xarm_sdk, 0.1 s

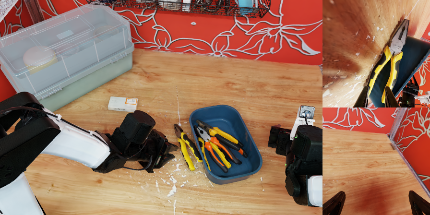R 356 -341 99, 88 -31 -37, -25 -95 21, 95. L 274 10 43, 40 -67 -63, 62 -31 72, 26. Camera -109 1 724, 62 7 -78, 13 -99 1
right.set_servo_cartesian([356.0, -341.2, 98.7, 149.9, -64.9, 13.1])
right.set_gripper_position(843)
left.set_servo_cartesian([273.9, 9.6, 43.1, 131.0, 16.6, 45.0])
left.set_gripper_position(228)

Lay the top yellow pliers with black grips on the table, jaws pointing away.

right.set_servo_cartesian([356.1, -341.2, 98.7, 150.0, -64.9, 13.1])
left.set_servo_cartesian([285.0, 1.1, 66.1, 124.8, 16.8, 43.1])
left.set_gripper_position(230)
